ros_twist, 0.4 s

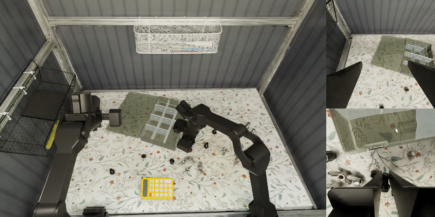R 361 -72 57, 9 5 -100, 86 -50 5, 10. L 349 297 292, 76 -2 -65, -2 -100 1, 86. Camera -116 66 887, 63 -1 -77, -2 -100 0

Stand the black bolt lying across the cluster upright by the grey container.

right_twist: {linear: {x: 0.053, y: -0.017, z: 0.001}, angular: {x: 0.32, y: -0.25, z: -0.23}}
right_gripper: {position: 0.003}
left_twist: {linear: {x: 0.000, y: 0.000, z: 0.000}, angular: {x: 0.00, y: 0.00, z: 0.00}}
left_gripper: {position: 0.086}
